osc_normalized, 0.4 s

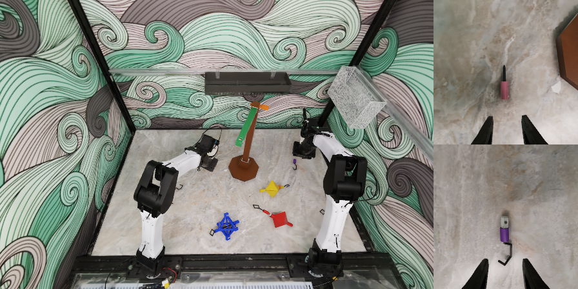R 478 -358 76, 28 -8 -96, -30 -96 0, 38. L 446 102 58, 47 -17 -87, -47 -88 -8, 34. Camera -135 75 876, 65 -1 -76, -1 -100 1

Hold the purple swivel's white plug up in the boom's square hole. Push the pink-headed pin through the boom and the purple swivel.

[0.000, -0.001, 0.000, -0.002, -0.006, -0.003, 0.20, 0.002, -0.002, 0.000, 0.009, -0.009, 0.006, 0.29]
